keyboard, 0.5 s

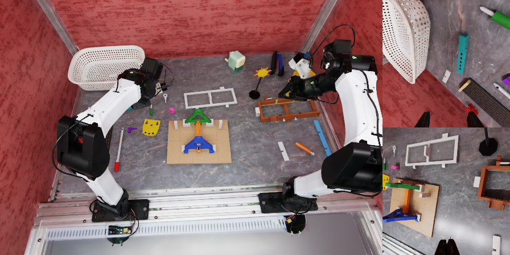R 295 590 453, -46 82 34, 89 43 15, 0. L -244 666 513, -50 75 44, 28 62 -73, 37. Camera 831, -2 87 49, 100 2 0

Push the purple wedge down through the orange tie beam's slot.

L> a13 f61 s35 k24 e11 l12
